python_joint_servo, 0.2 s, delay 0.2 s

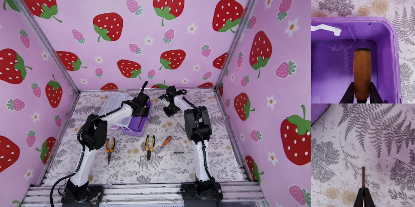R joints 14 127 100 -48 -7 -19, 468 -174 50, 22 16 -96, 55 -83 -1, 4. L joints -35 136 111 -36 -9 -17, 483 0 52, 48 -14 -87, -28 -96 0, 23. Camera -121 -100 900, 63 2 -78, -2 -100 -3
right.servo_j([0.248, 2.215, 1.739, -0.838, -0.116, -0.339])
right.gripper.move(0.004)
left.servo_j([-0.608, 2.368, 1.933, -0.626, -0.160, -0.288])
left.gripper.move(0.023)

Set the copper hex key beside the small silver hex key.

right.servo_j([0.247, 2.159, 1.792, -0.879, -0.126, -0.345])
right.gripper.move(0.000)
left.servo_j([-0.608, 2.368, 1.932, -0.626, -0.160, -0.288])
left.gripper.move(0.000)
